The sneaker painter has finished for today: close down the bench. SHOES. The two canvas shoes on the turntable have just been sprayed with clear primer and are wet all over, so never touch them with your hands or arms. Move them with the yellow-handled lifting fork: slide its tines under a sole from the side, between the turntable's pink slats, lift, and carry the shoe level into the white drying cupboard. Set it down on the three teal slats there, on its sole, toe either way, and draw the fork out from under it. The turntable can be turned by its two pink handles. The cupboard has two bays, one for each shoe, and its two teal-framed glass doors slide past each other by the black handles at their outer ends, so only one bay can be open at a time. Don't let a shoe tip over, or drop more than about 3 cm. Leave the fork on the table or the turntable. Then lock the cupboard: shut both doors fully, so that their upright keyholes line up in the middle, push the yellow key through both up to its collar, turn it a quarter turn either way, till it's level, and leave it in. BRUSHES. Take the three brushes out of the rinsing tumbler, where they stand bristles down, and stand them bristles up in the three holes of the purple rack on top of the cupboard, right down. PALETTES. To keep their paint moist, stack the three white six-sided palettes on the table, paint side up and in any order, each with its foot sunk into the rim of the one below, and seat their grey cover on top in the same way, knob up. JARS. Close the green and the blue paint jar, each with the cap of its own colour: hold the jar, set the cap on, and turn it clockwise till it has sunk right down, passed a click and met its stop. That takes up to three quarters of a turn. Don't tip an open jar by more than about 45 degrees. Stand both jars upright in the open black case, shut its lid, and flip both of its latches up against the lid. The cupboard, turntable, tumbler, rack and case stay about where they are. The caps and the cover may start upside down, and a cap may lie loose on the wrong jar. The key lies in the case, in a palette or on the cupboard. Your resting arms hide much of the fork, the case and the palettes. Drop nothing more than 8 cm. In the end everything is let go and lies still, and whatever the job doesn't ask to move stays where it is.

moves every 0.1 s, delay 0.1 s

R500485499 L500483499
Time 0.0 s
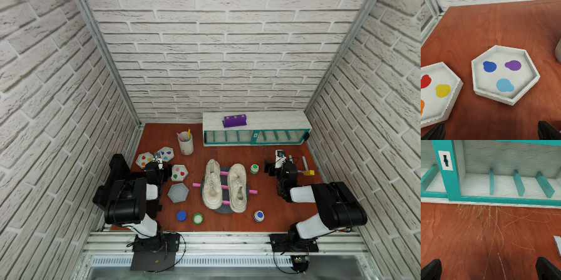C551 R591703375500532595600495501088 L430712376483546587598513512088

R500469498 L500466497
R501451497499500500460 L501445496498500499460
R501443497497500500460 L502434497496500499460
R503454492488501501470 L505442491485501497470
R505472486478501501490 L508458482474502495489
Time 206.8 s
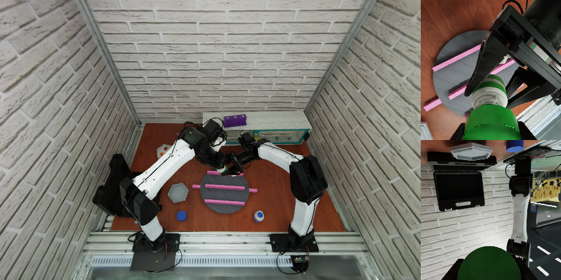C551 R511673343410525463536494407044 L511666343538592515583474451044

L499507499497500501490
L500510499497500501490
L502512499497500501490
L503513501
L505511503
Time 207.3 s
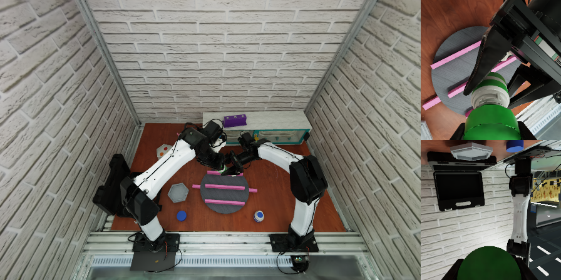C551 R511673343410525463536494407044 L511668342537592513583474451044

L506511504
L506511504
L507511504
L507511504
L507510504
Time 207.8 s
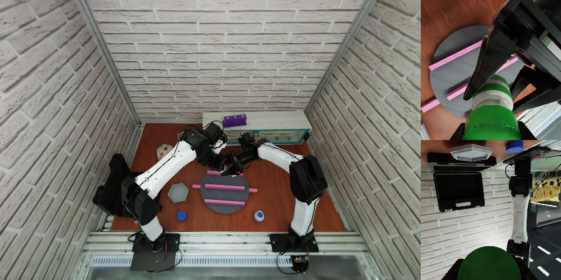C551 R511674343410525463536493407044 L511671342537592512583474451045

R499498500 L507509504
R499497500 L506508503
R499497500 L506508503
R499497500 L506508503493484498490
R499496499 L506507503486469497490
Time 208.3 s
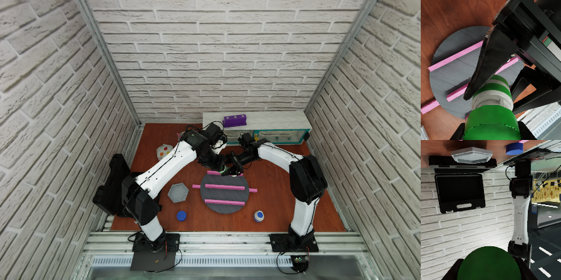C551 R511674343410526464535492407044 L512671343537592512584473452045

R498495499 L505506503481457496490
R498494498 L503505503478451495490
R498494499 L502506504476447495490
R498495499 L500507503475445495490
R499495499 L500507502474445495490
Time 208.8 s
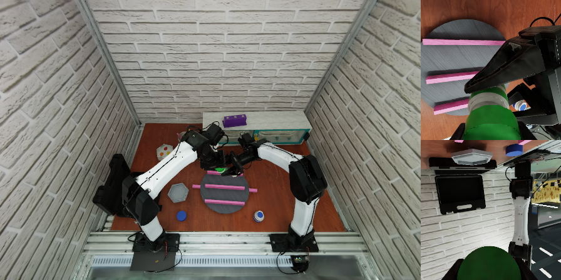C551 R511675343411526464535492407044 L514671344537592512593462504045

R499495500 L500506502474445495490
R499496500 L500506502474444495490
R500498501 L500505501473444494490
L500505501473444494490
L500505501473444495490
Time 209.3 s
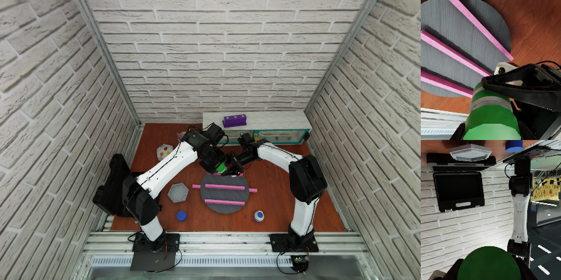C551 R511674343410524463536492407044 L514671345537592510565467568045

L499505501480459497490
R501502501 L498504500487474499490
R501502501 L498504500492486500490
R501502501 L498504500495492501490
R501502501 L498504500496495501490
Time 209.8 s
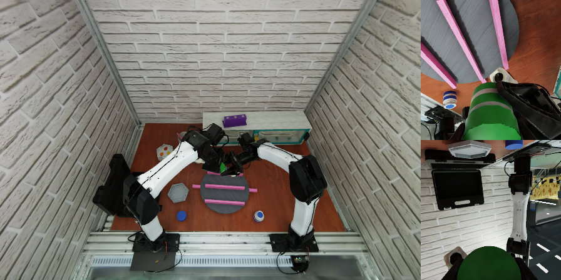C551 R510673343410523463537493407044 L514671347538592509532478592045

R501502501 L498504500497497501490
R501502501 L498503500498498501490
L498503499
L498502499
L498502499
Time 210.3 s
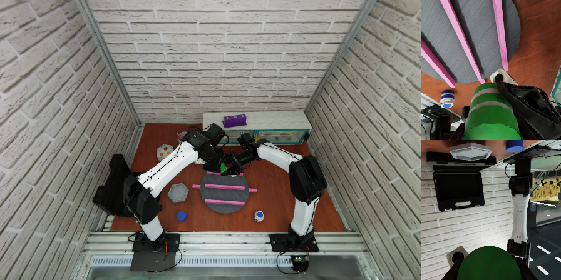C551 R510673343410525463536493407044 L514672347538592508528480594045

L498502499
L498502499
L499502498
L499502498
L499502498
L498501499
L499501499
L499501498
L501502499
L502503501500500501490
L501503501
L501503501
L501502501508517503490
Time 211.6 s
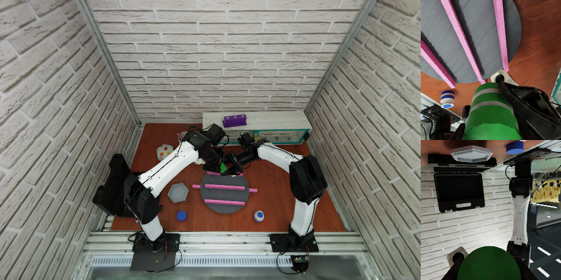C551 R510674343410525463536493407044 L514672347537592508528481594045

R500498499 L501502501515533505490
L501502501522547506490
L501502501525555507490
R500498500 L501501501527559508490
R500497500 L501500502528561508490
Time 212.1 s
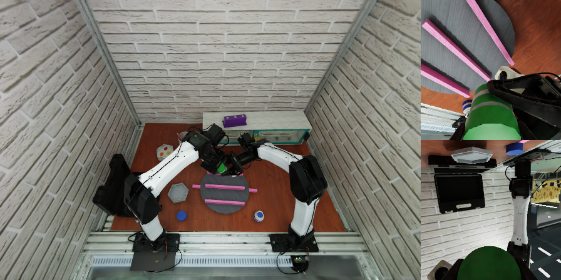C551 R511674343411526464536493407044 L514673346536593509564468570045

R500497500 L501500502528562508490
R500497500 L501500502528562508490
R499497499 L501500502529563508490
R499497499 L501500502529563508490
R499497499 L501500502529563508490
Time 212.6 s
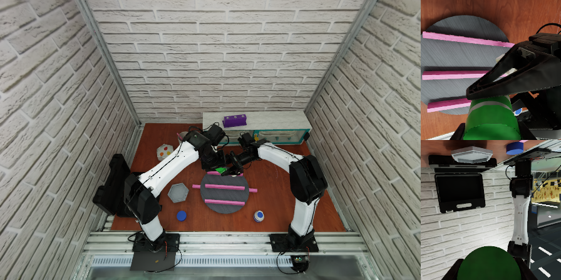C551 R511674343410526464536493407044 L514673344536593511593464499045

R499497499 L501500502529563508490
R499498499 L502499502529563508490
R499498499 L502499501530566508490
L503499502530568507490
L503499502531569507490
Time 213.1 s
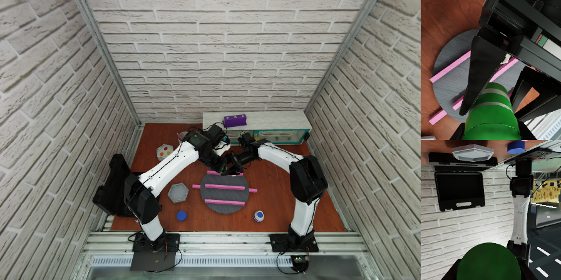C551 R511674343410525464536495407044 L512674343537592513571481432045

L504498501531569507490
L504498501531569507490
L505497501531569507490
L505497501531570507490
L505496501531570506490
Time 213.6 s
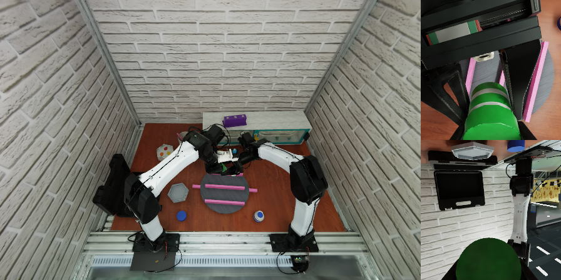C551 R511673343410524464536494407044 L510675344538592513507511401045

R500502500 L506496501531570506490
R500502500 L507496501531571506490
R500502501 L507496500531571505490
R500502501 L508495500523554503490
R500502501 L508495500516537501490
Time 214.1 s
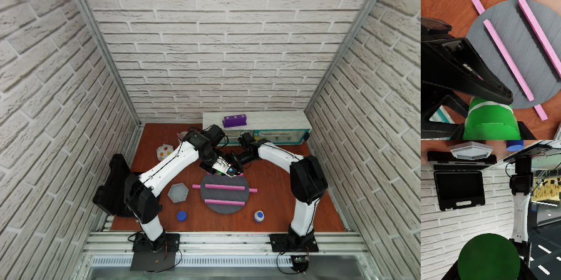C551 R511673343410524464536493407044 L508676345538592512439535428045

R499502501 L506493501510524498490
R499502500 L505491501507518497490
R500502501 L503490502505515496490
R500502500 L502488502504513495490
R500503500 L504488500504512495490
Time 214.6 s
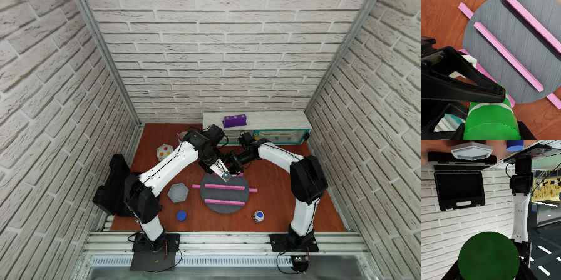C551 R511673343410525464536493407044 L508676346539591510427538444045

R500503500 L504489500504510495490
R500503500 L504489500504509496490
R500503500 L504489500504508496490
R500503500 L504489500504507496490
R500503500 L504489500503507496490
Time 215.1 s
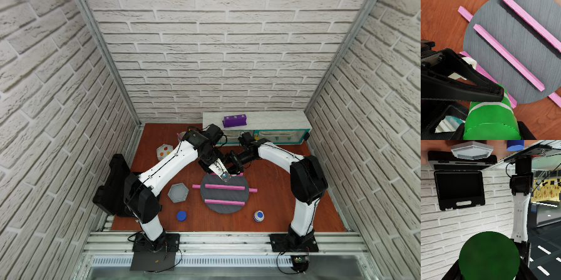C551 R511673343410525464536493407044 L508676346541591509425539446044

R500503500 L504489500503507496490
R500503500 L504490500503506496490
R500504500 L504491501503504497490
R500505500 L504492501503503497490
R500505500 L504492501503502498490
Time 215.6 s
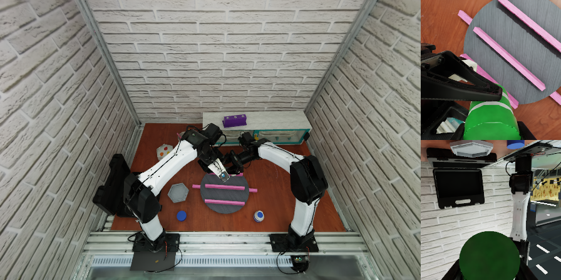C551 R511672343410523463536494407044 L508675346542590508424540449044

R500506500 L504493502503502497490
R500506500 L504493502503501498490
R500506500500501497500 L504494503502500497490
R501506500500501497500 L504494503502500498490
R501507500499501497500 L503494503502499498490
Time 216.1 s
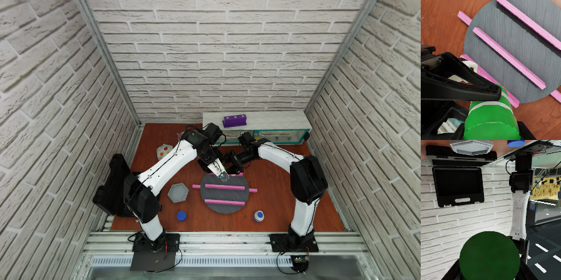C551 R511672343410522463537495407044 L508675346542590508423540451044

R501507499499501496500 L503495502502499498490
R501507499499501496500 L503496503502499498490
R501507499499501496500 L503496503
R501507499499501496500 L503496503
R501506499499501497500 L503496502
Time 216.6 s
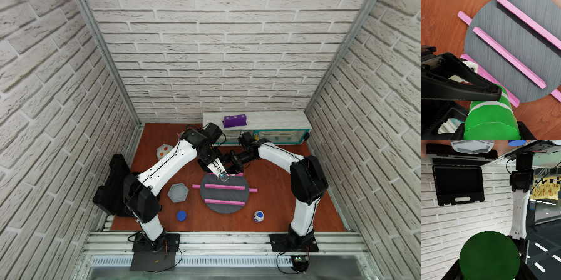C551 R510671343410522463537496407044 L508674346542590508422540451044

R501506500499500497500 L503496502
R501506500499500497500 L503496502
R501506500499500497500 L503496503
R500506500 L503496503
R500506500 L503496503
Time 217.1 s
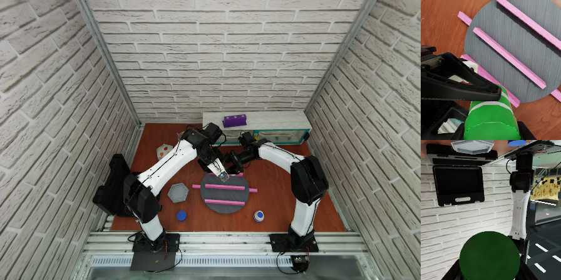C551 R511671343409522464536496407044 L508674346542590508422540451044

R500506500 L502496503
R500506500 L502496503
R500506500 L502497503
R500506500499500497527 L502497503
R500506500499500497527 L502497503
R500500500498500500516 L497502498
R502491503498500505500 L488519491492498508490
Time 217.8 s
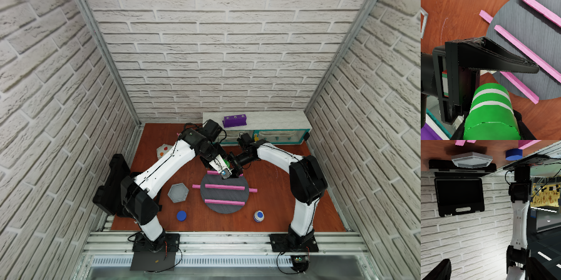C551 R510676342412530464536494407070 L513667350552584516427553457044

R502487504499500506500 L485529489489498511490
R501487503499500506500 L485529489489498511490
R500487503499500506500 L486528489489498511490
R499488503500500506500 L488522491491498509490
R512487509500501504500 L490513494494498506490
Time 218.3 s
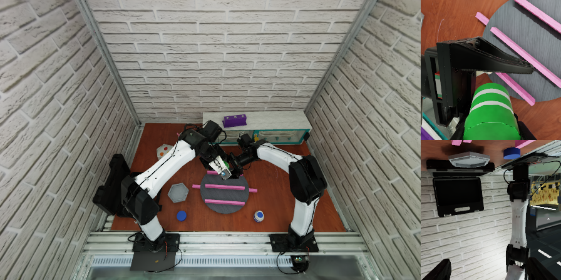C551 R510675342411527463537492407070 L511671348548587512425548454044

R526487514 L493505496497499504490
R524491512 L496500498
R526498503500499498500 L484504501499495502490
R526500494500496496500 L472507503498491503490
R519499492501495496500 L472507503499491502490
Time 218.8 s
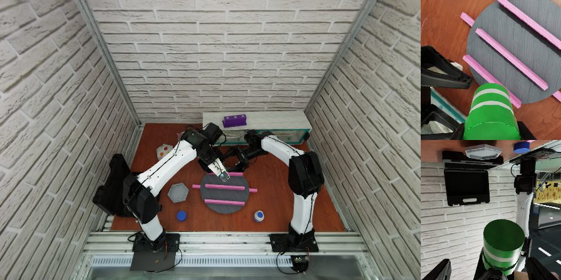C551 R518671349409525466534497406070 L507675345542590507423540450044

R518502491504495494500 L467501505500490501490
R518505488506494492500 L465499504501489501490
R516506488508493490500 L460501504501487502490
R517506489511492489500 L457504503500486503490
R518507490512491488500 L457505503499486503490
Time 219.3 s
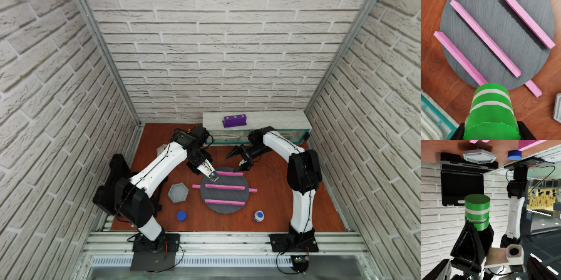C551 R523670349411530465538504408070 L492680346535593509430532436044

R519506489513491488500 L457505504499487503490
R520504489514491488500 L456506503499487503490
R521503488515491488500 L456507502499487504490
R521499488516491488500 L457507501499488504490
R522496489517490488500 L457506502499488504490
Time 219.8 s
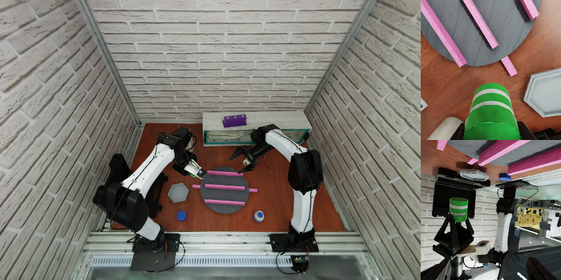C551 R529674348418544463546513412070 L474686348528595511443525422044

R522496489517490488500 L457507501499488504490
R522498490517491488500 L456507500498488505490
R523499489516491488500 L456508499498489505490
R523499489516491488500 L456507500499489505490
R523500490516491487500 L456509499498490505490
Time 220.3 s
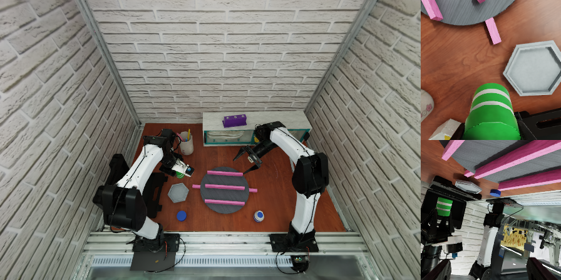C551 R534674346426558466555524420070 L456690348520597510459518411044

R524501490516491487500 L456509500498490505490
R524502491516491487500 L457510501498490506490
R525502491516491487500 L457512501497490506490
R525504492516490487500 L456515502496490506490
R525504493517490487500 L455516503496489506490
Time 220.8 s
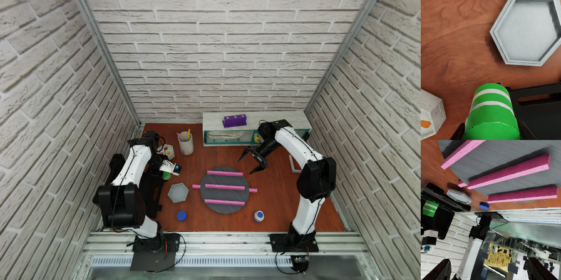C551 R540673345435571472565532431070 L439694348512599509475512404044

R524504494517491488500 L456515503496489506490
R527504495519490487500 L456514503497489506490
R529503496521489486500 L456514503497490506490
R524503497518491488500 L466509504498493505490
R525503498519491487500 L472506505499495504490
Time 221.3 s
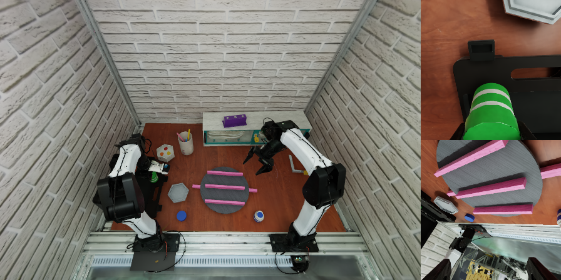C551 R547674343446582480575536445070 L422701347505600503493504400044

R528504498520490486500 L475503506500496504490
R531504499522489484500 L480500507501497503490
R533503500524488483500 L486498506502499503490
R533502501525488483500 L493497505
R534503502526488483500 L496496505
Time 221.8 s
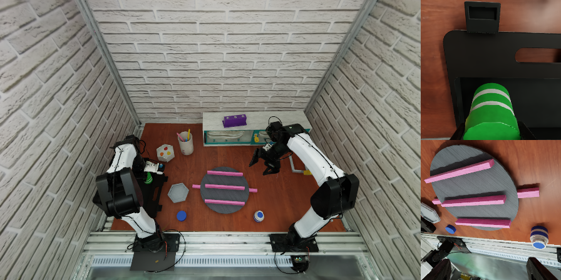C551 R555675342458590493585537462070 L415703347502600501500501400044

R534502503526488483500 L496496504
R534502505526488483500 L496496504
R533501507526488483500 L497496504
R533501507526488482500 L497496503
R533500508527489482500 L498498502
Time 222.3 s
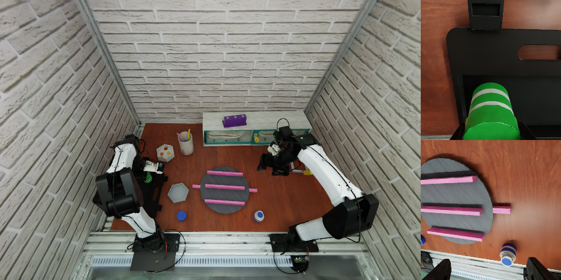C551 R565676340471595512594531484070 L414703348501600502499502400044

R533499508527489483500
R532498510526490483500
R528497511524491485500
R524497512521493486500
R518497511516495489500
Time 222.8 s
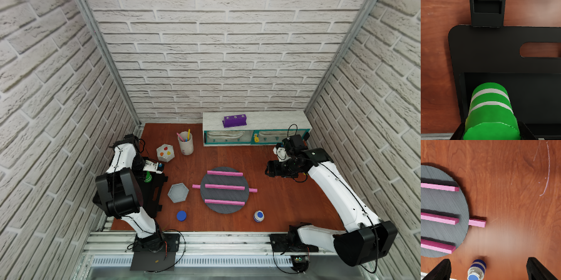C551 R575677339480592533598519504070 L414702349500600503498503400044

R516496511514497490500
R516496510514497491500
R518497508514497491500
R518496507515497491500
R517495508515497491500
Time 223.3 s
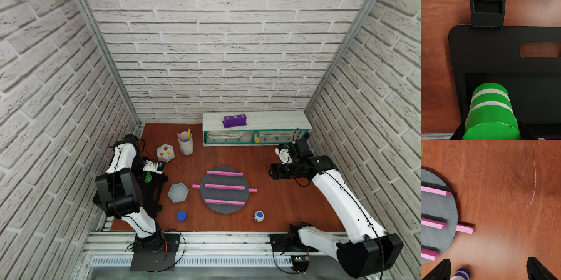C551 R579677340484589542598512512070 L414702349500600503498503400044

R513496508512499492500
R511496509509500493500
R509497509507501494500
R508497508506502495500
R508498507506502495500
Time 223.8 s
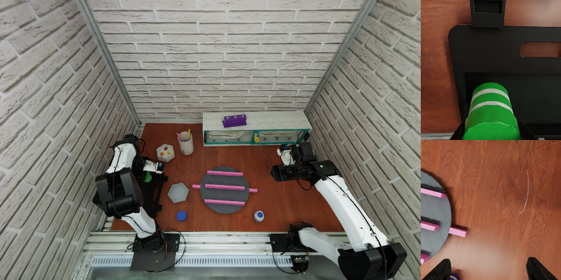C551 R581676340485587548598508517070 L414702349500600503498503400044

R507498507506502496500
R506498505505502497500
R504497504504501498500
R502498502
hold
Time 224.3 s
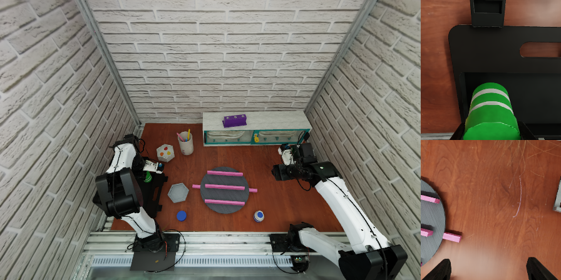C551 R583676342489585552599503515070 L414702349500600503498503400044

hold
hold
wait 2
R506487500499503500500 L500509499
R512474500499505500500 L500518499
R517461501499508500500 L501523498
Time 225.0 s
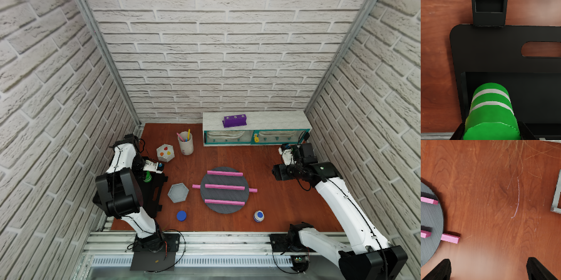C551 R584674342490584553599503514070 L414703349500600504498504400044

R519457500499508500500 L502526496
R516466496497507500500 L501523497
R516471493495507500500 L501522497
R516472492494507500500 L501521496
R515474493494506500500 L502517496
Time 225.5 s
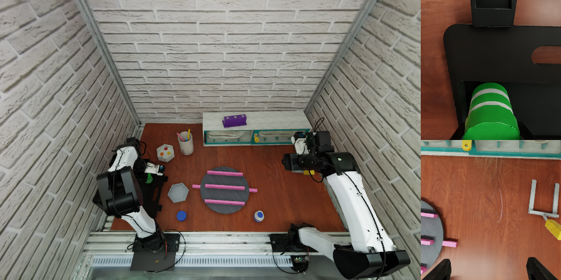C551 R590658344496582557600503504070 L414709350500600505498505400044

R512478493495505500500 L502513495497500499490
R507490492495503500500 L502510495497500499490
R503498493495502501500 L502509494497500499490
R501502494495501501500 L502509493497500499490
R501501496496501501500 L502509493497500499490
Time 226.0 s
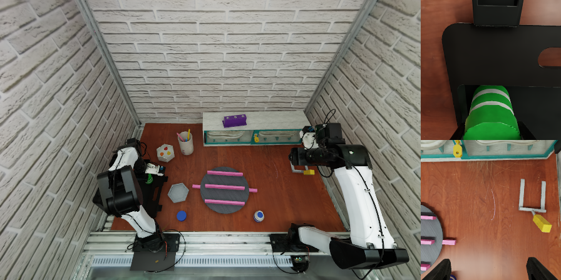C551 R594651343499583556600503498070 L413710350500600506498506400044

R500499498 L502508493497500499520
R500498499 L502505496498500499520
L501502498499500500514
hold
hold
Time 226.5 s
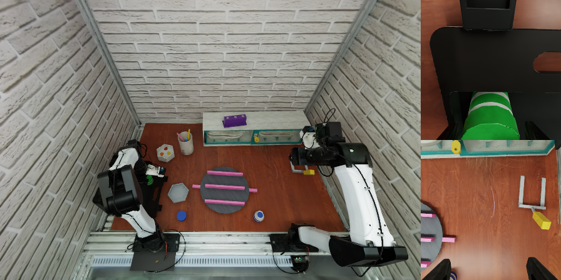C551 R594651343499584554600502498070 L414712349500600503498503400063

hold
L500486499
L500472500
L504465499499501500500
L508463498500502500500
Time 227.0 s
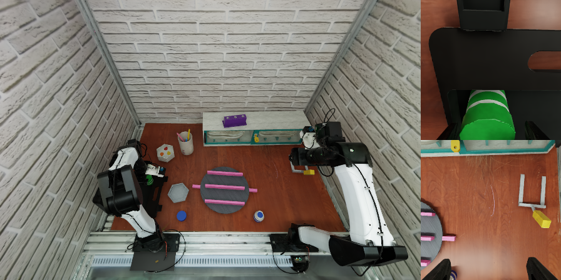C551 R594651343499585553600503498070 L414710349501600502498502400063

L523471490500506500500
L536476485500509500500
L533481488501508500500
L535486485500507499500
L536489483499507499500
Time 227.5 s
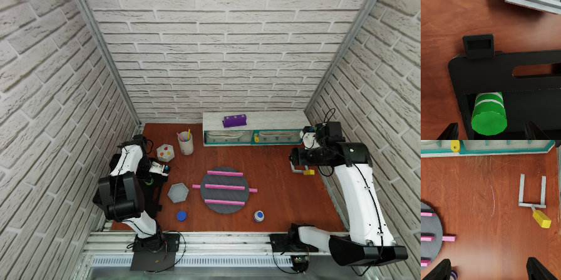C551 R594651343499585553600503497070 L423702348500600503489503401063

L542489481499509499500
L534488485500507499500
L533489485501507499500
L535490484500507499500
L541490482500508499500
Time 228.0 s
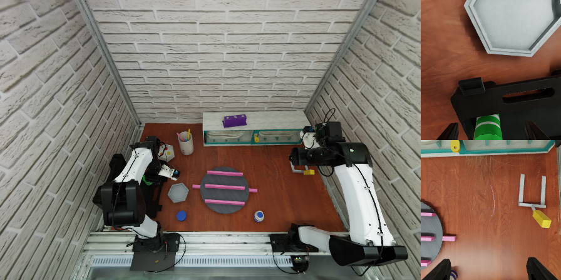C551 R594651343499585553600503497070 L436700343501600502477502403063

L534490485500507499500
L532490484501505499500
L534491483500506499500
L541491481500508499500
L532491484500506499500
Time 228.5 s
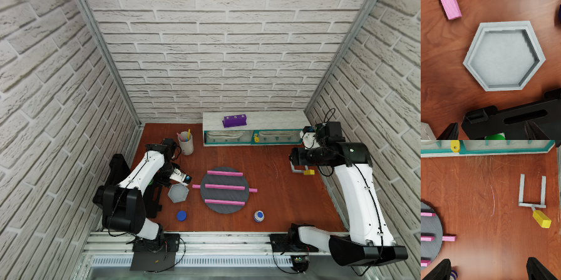C551 R594651343499585553600503497070 L451699339501600502464503407063

L530491484500505499500
L533491483501506499500
L540490482501508499500
L532490485501506498500
L530489488501505498500
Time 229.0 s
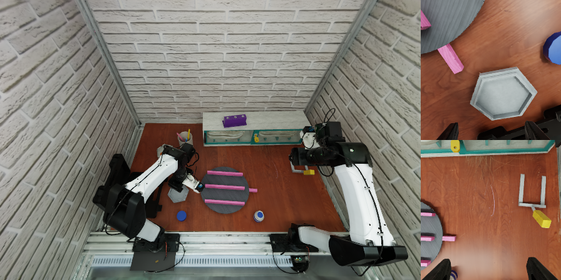C551 R594651343499585553600503497070 L466699333501600501450501413063

L533489489502505498500
L542488487502508498500
L535491489501506498500
L533492491500505499500
L535493490500506499500
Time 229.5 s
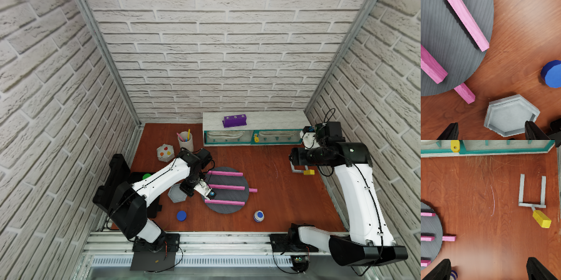C551 R594651343499585553600503497070 L479698328502600502441503420063

L542492488500508498500
L534492489501507498500
L533492489501506498500
L536493488501507498500
L543493487500508498500
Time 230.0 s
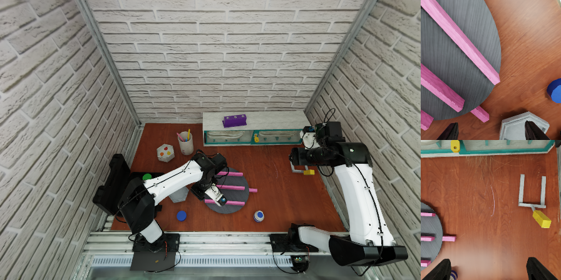C551 R594651343499585553600503497070 L492697324502600501432503427063

L534494489500507499500
L533494490500506498500
L535494488500507498500
L542494486500509498500
L535495487500508499500
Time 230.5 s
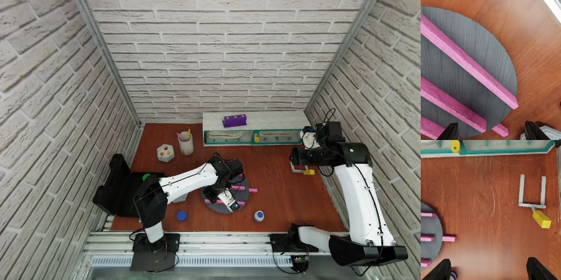C551 R594651343499585553600503497070 L507698321503600501424503436063

L533496487500508499500
L534496486500508499500
L541496485500509499500
L532497487500508499500
L531498486499508500500
